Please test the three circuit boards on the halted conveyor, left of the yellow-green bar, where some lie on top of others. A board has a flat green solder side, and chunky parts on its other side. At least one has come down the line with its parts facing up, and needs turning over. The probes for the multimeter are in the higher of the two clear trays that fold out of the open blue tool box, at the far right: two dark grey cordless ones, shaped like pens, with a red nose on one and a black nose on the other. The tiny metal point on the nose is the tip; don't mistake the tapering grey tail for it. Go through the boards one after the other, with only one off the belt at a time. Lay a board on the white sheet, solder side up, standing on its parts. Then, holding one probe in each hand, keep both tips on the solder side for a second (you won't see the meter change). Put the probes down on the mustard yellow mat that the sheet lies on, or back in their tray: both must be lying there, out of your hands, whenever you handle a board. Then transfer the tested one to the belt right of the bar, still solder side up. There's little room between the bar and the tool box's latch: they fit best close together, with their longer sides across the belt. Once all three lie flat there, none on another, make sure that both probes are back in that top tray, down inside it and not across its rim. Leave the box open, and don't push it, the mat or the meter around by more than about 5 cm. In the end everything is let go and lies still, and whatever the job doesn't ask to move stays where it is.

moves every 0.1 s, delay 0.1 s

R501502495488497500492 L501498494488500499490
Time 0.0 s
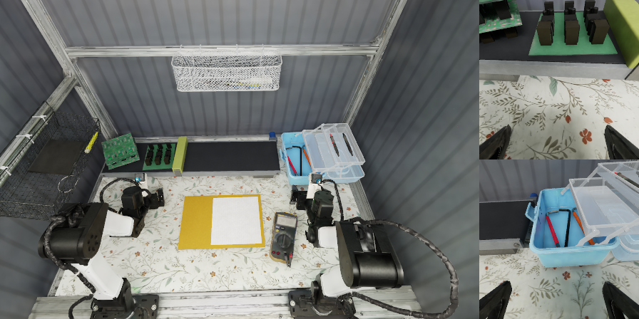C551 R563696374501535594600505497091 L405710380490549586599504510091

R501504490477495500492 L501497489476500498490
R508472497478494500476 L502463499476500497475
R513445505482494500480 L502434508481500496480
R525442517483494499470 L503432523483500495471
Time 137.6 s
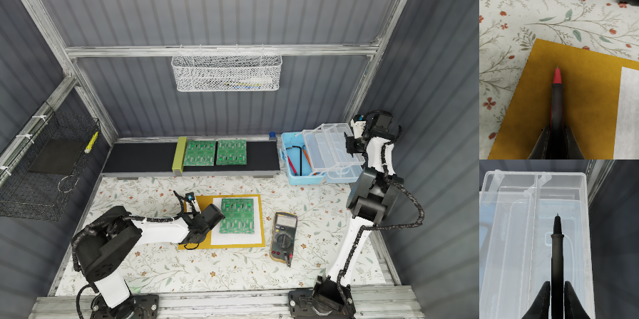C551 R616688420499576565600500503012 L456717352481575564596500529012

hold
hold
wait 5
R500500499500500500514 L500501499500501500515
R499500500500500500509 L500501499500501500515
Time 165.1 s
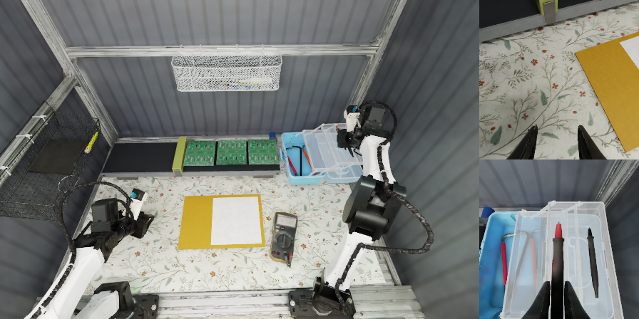C551 R600669413498571571600500502012 L416695344523571566594500467037

R500500498
hold
hold
hold
R504508509501500499490
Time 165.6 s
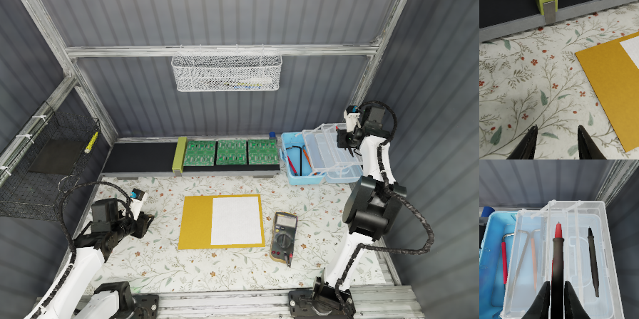C551 R600669412498571571600500502012 L416695344523571566594500467037

R507517519503500498490
R509524522
R509533523
R507543519
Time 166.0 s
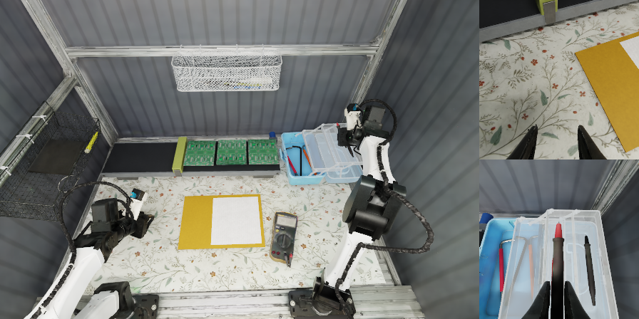C551 R601668416500567574600498502012 L416695344523571566594500467037

R505547515
R504544511497500501490
R504541509497500501490
R503535508
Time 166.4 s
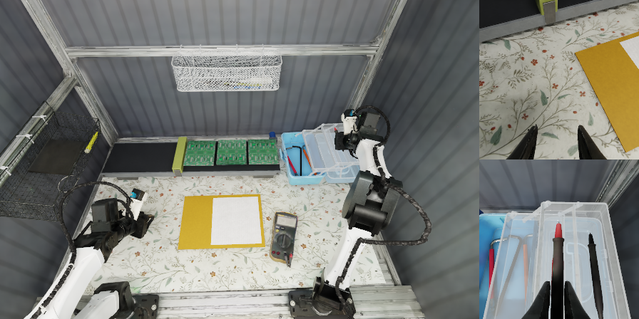C551 R602677418499568573600499502012 L416695344523571566594500467037

R502532506497500501490
R502529504496500501490
R502527503496500501490
R501525502496500501490
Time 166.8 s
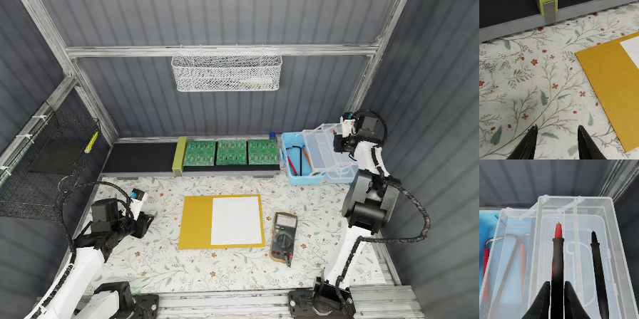C551 R602681419499569573600499502012 L416695344523571566594500467037

R501524502496500501490
R501523502496500501490
R501523502496500501490
R501522502496500501490
R501522502496500501490
